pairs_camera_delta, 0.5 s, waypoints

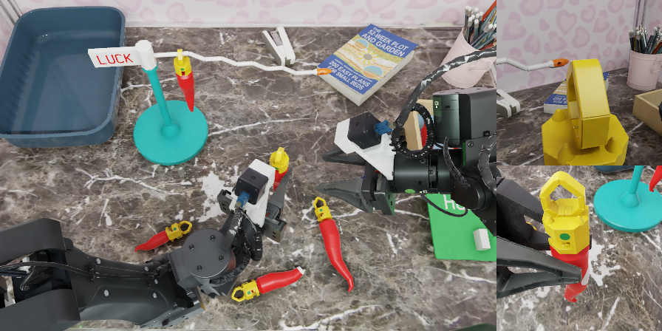R 117 10 571, -86 2 51, 25 -86 45, 45. L 46 9 595, 51 -78 35, 86 44 -26, 27. Camera 716, 0 -46 -89

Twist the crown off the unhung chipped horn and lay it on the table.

R: position x=-29 y=-22 z=-32 rotation rx=+5.3 ry=-4.5 rz=+7.6 grip=+1 | L: position x=-4 y=+0 z=-15 rotation rx=+0.9 ry=+2.0 rz=+0.0 grip=-27
